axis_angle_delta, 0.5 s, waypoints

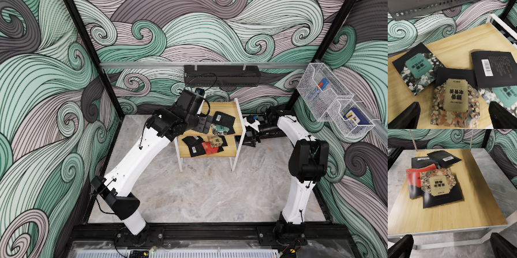R 415 -163 192, 6 89 -44, 100 -6 1, 93. L 351 53 382, 71 -32 -63, -41 -91 0, 86. Camera -131 74 890, 64 0 -76, 0 -100 0

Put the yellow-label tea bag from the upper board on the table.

right position: -0.4 0.7 0.6; rotation: 0.70 0.67 0.25 3.1
left position: 0.1 0.0 0.3; rotation: -0.12 -0.53 0.84 0.9; gripper: 8.5
